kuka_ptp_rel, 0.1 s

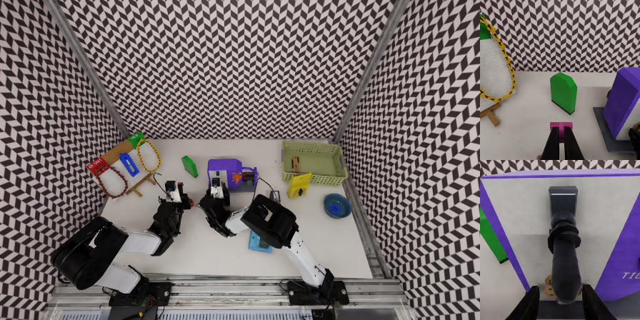R joints 56 131 68 43 53 17, 402 56 63, 97 3 -23, 3 -100 0, 44. L joints -31 87 15 65 -33 -4, 352 203 142, 99 4 -11, 4 -100 0, 4. Camera -111 -40 878, 63 0 -78, -1 -100 0

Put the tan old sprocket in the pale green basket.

R: PTP_REL {A1 0.11, A2 -0.05, A3 -0.08, A4 -0.01, A5 0.07, A6 0.00}
R: GRIP(27.7)
L: GRIP(0.0)
